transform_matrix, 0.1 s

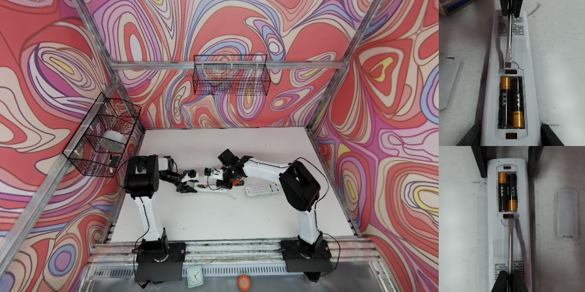R 296 61 54, 5 50 -86, 99 -11 0, 4. L 305 182 16, -9 -80 -59, -100 8 3, 50. Camera -141 57 891, 64 -1 -77, -2 -100 -1
right matrix: 0.093 0.994 0.053 0.296 0.860 -0.107 0.500 0.061 0.502 -0.001 -0.865 0.054; gripper: 0.004
left matrix: -0.021 -0.996 -0.087 0.305 -0.589 0.083 -0.804 0.182 0.808 0.035 -0.588 0.016; gripper: 0.050

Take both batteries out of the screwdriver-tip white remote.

right matrix: 0.085 0.996 0.038 0.293 0.854 -0.092 0.512 0.061 0.513 -0.011 -0.858 0.050; gripper: 0.000
left matrix: -0.043 -0.996 -0.081 0.309 -0.590 0.091 -0.802 0.182 0.806 0.013 -0.591 0.014; gripper: 0.009
